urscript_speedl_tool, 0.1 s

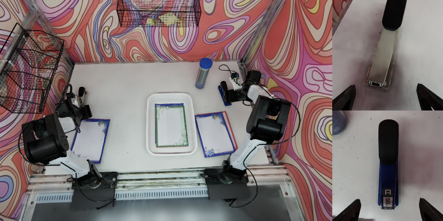R 373 832 557, -11 88 47, 98 1 22, 79. L -460 863 478, -18 69 70, 96 -1 27, 80. Camera 900, 1 87 49, 100 -1 0

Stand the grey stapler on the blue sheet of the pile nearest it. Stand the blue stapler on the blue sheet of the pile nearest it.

speedl(in_tool([-0.007, -0.001, 0.101, -0.01, -0.02, 0.04]), a=5) # right
rq_move(32) # right
speedl(in_tool([0.009, -0.006, 0.109, 0.00, 0.00, 0.00]), a=5) # left
rq_move(33) # left
